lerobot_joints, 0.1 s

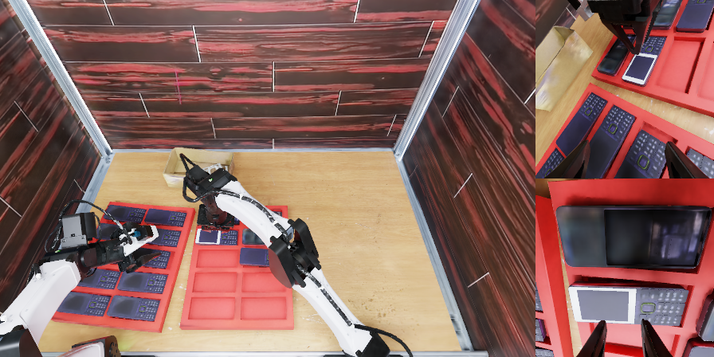R joints 47 147 146 -79 -3 47, 356 83 75, 7 15 -99, 1 -99 -15, 29. L joints 12 67 37 -27 43 72, 283 245 126, 52 -59 -61, -85 -40 -34, 65. Camera -109 -79 879, 63 1 -77, 0 -100 -1
{"right_j1.pos": 46.8, "right_j2.pos": 146.9, "right_j3.pos": 145.9, "right_j4.pos": -79.4, "right_j5.pos": -3.1, "right_j6.pos": 46.6, "right_grip.pos": 33, "left_j1.pos": 12.0, "left_j2.pos": 66.6, "left_j3.pos": 37.2, "left_j4.pos": -27.4, "left_j5.pos": 43.3, "left_j6.pos": 71.8, "left_grip.pos": 73}

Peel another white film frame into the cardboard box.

{"right_j1.pos": 47.1, "right_j2.pos": 147.8, "right_j3.pos": 145.6, "right_j4.pos": -80.1, "right_j5.pos": -2.8, "right_j6.pos": 46.8, "right_grip.pos": 34, "left_j1.pos": 12.0, "left_j2.pos": 66.6, "left_j3.pos": 37.2, "left_j4.pos": -27.4, "left_j5.pos": 43.3, "left_j6.pos": 71.8, "left_grip.pos": 72}
